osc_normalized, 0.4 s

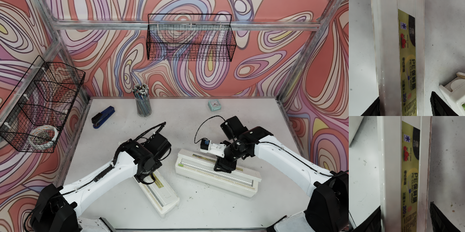R 264 -119 127, 11 33 -94, 95 -31 1, 62. L 241 171 127, 35 13 -93, 61 -78 12, 61. Camera -114 56 880, 64 0 -77, 0 -100 0

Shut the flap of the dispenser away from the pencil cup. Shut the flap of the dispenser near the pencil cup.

[0.026, -0.008, -0.116, 0.003, -0.005, 0.010, -1.00, 0.024, -0.025, -0.132, 0.091, 0.087, -0.007, -1.00]
